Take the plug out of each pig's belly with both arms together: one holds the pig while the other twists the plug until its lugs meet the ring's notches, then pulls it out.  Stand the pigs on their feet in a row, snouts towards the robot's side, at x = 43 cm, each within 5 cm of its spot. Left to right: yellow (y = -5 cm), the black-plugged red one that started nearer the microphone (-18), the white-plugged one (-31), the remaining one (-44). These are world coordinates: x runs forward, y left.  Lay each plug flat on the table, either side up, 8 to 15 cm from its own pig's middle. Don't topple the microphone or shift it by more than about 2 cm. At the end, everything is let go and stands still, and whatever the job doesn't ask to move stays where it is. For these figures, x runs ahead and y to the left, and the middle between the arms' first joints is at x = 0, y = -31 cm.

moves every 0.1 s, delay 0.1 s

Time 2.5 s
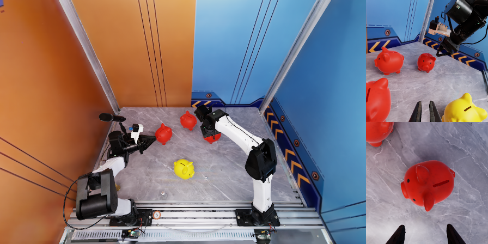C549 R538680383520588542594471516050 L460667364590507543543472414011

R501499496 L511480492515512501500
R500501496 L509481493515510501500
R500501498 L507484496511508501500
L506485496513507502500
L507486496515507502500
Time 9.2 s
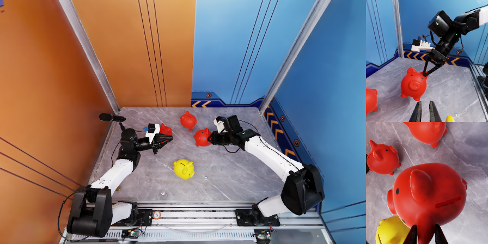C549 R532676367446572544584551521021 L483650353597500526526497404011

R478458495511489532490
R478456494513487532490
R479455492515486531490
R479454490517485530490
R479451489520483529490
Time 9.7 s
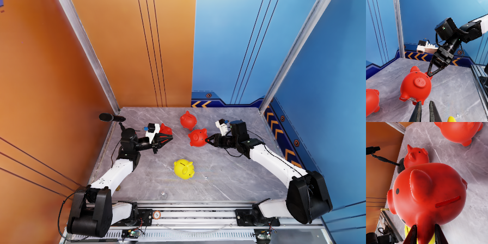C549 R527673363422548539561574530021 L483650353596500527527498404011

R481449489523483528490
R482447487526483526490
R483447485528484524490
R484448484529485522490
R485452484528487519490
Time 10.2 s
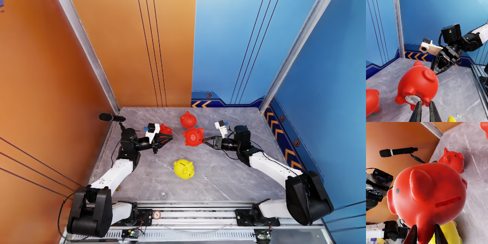C549 R522665359407518531533579552021 L483650353596500527527498404011

R488459486525490516490
R489465487521492513490
R491469488518494511490
R493473490516495509490
R493476491514496508490
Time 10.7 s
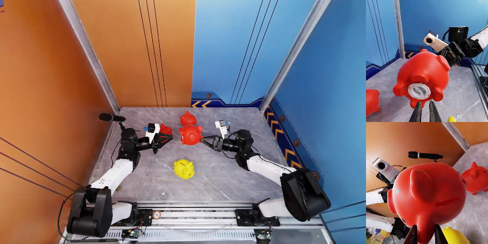C549 R518657355403500525517571568021 L483650353596500527527498404011

R494479491512496508490
R494481491511497508490
R496483493510498507490
R497484495508499505490
R498486497507499504490
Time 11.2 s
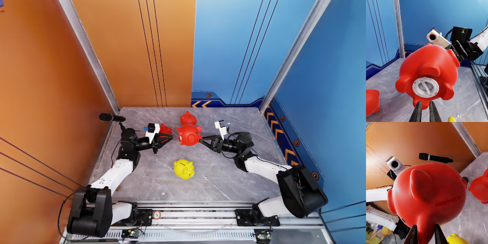C549 R516654353402494521511567574021 L483650353596500527527498404011

R499488498505499503490
R499489498505500503490
R499490499504500503490
R499491499504500502490
R499494500503500502490
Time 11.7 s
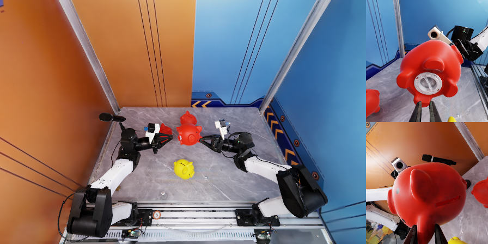C549 R516652352402491519509564576021 L483649353596500527527498404011

R500496501
R500497501
hold
hold
hold
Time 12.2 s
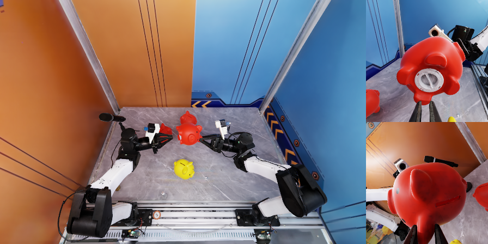C549 R516651352402489519508563577021 L483649353596500527527498404011

L502499500496500500500
L504499501492501499500
L508498501486502498500
L512497502481503497500
L514499503477503497500
L513501505474503497500
L509506506478501498500
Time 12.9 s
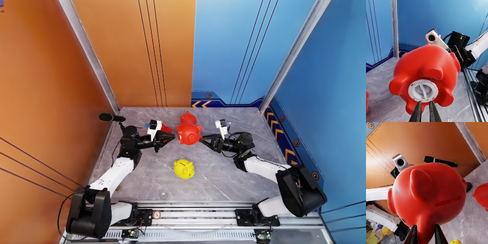C549 R516651352402489519508563577021 L487646352598500522522484404011

L508508507478501499500
L508508506479501499500
L508506506482501499500
L507507506486500500500
L506508506490499500500
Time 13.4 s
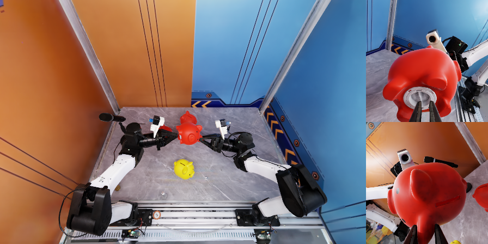C549 R516651352402489519508563577021 L489646353598502520519467408011

L506507506492499501500
L506507506494499501500
L506506506495499501500
L506507506495499500500
L505507506495499500500
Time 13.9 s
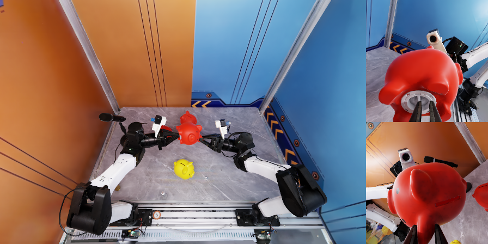C549 R516651352402489519508563577021 L491646353598503520519464409011

L504506506496499500500
L503505505
L502504505
L502504504
L502504504
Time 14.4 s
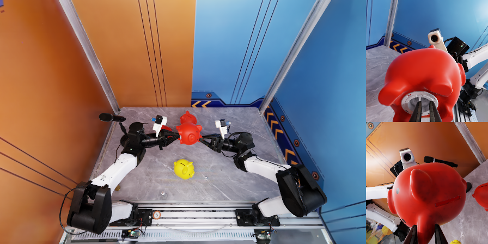C549 R516651352402489519508563577021 L491647354598504520520462410011

L502503504
L501501503
hold
hold
hold
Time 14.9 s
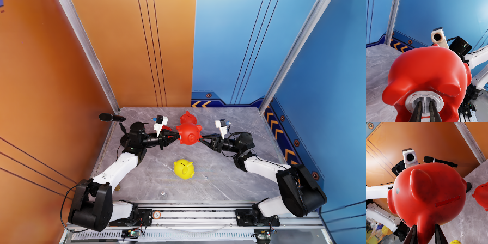C549 R516651352402489519508563577021 L492648355598504520520461410011

L507499503
L514499505
L513499505
L507498502
R498501496 L504498498
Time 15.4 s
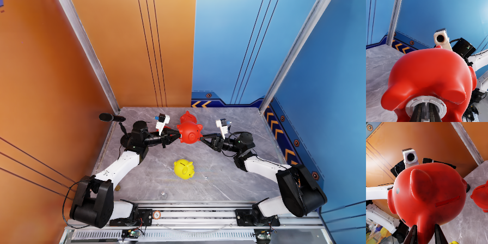C549 R517651353403489522510563577021 L494648357597504522522460411010

R498501496 L504499497
R498501496 L504499496
R498501496 L504499496
R498501496 L504499496500502500490
R498501496 L504499497501502500490
R498502496 L503500496
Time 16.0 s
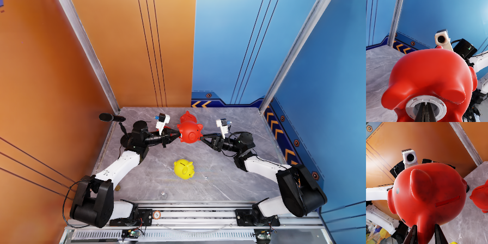C549 R517650354403489522510563577021 L494647358597504523523461411001

R498502496 L503500496
R498502496 L503500496
R498502496 L503500496
R498502496 L500500495493502499500
R498502496 L497500495485502497500
R498502496 L497500495466501493500
R498502496 L498500495448501489500
R498502496 L498500495436500486500
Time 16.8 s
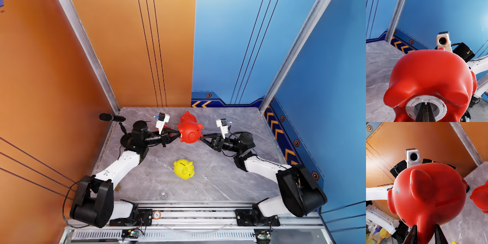C549 R517650353403489522510563577021 L494647357597504523521446419001

R498502497 L498500495430500485500
R498502497 L498500496426499484500
R498502497 L498500496425499484500
R498502498 L497500496440499487500
R498502498 L495500496455500491500
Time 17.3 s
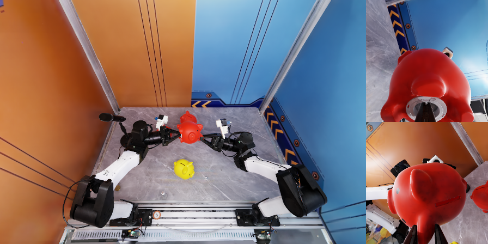C549 R517650353403489521510563577021 L494647357597504522506400493001

R499502498 L495500496470500494500
R499502498 L494500496480500496500
R499502498 L491500495488500498500
R499502498 L489500495493500499500
L486500495496500499500
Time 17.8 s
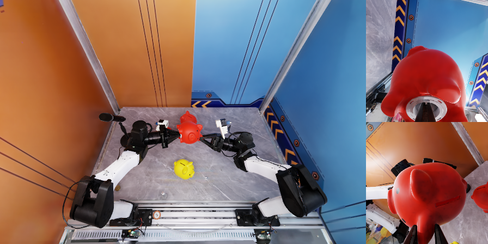C549 R516650353403489520509563577021 L493647356598504520500402518001

L485500496497499500500
R502503501 L483501497
R502503502 L483501496
R503503503 L483501498
R503503505498502499490 L485502500500497500500
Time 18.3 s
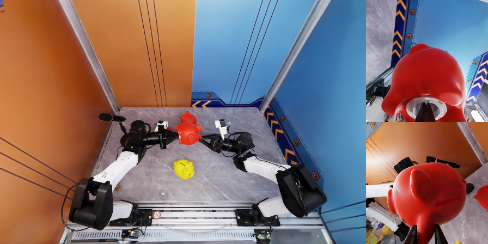C549 R515650351402488517507562578021 L492647354599504516501402521001

R504503506498503499490 L486501502500496500500
R504503507498503499490 L486501503501495500500
R504502507498504499490 L486501504501495500500
R502502506498503500490 L486500504501495500500
R502501505499503500490 L488499504501495500500
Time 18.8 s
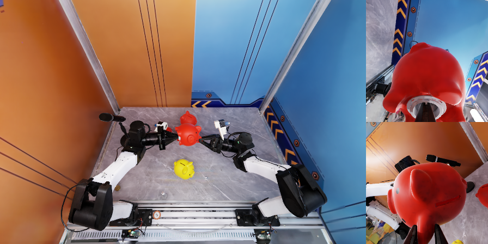C549 R515651351402490517507563577021 L490647354598504517501402522001

R502498504 L495499501
R502496503502503501490 L500503500
R502495503502503502490 L501506501
R502495503502502502490 L501506501
R502494502502502502490 L501505501
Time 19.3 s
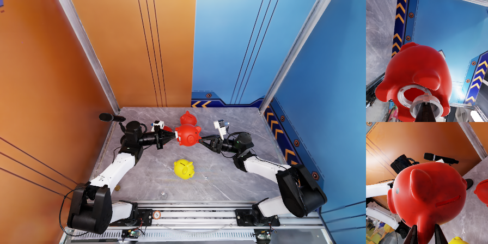C549 R515652351402491518508565576021 L488646354598504520500402519001

R501494501502502501490 L501504500
R500496501 L501503500
R500496500 L501503500
R500497499 L501502501
R500497498 L501502501
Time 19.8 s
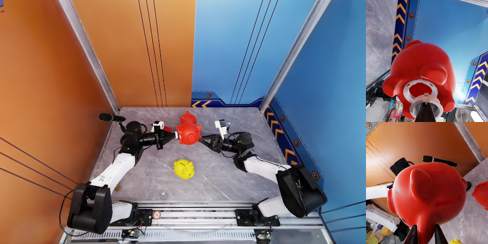C549 R516651352402490520509564577021 L488646354598504520500402520001

R500498499 L500502501
hold
hold
hold
R505504504500500498490
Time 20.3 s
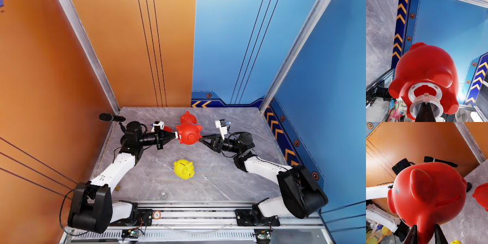C549 R516651352403490520509563577021 L488647355598504520500402520001

R510507508499501496490
R509515513497503489490
R504520516496504483490
R499521516496505478490 L490499499
R498524517496506476490 L480500497501500501500
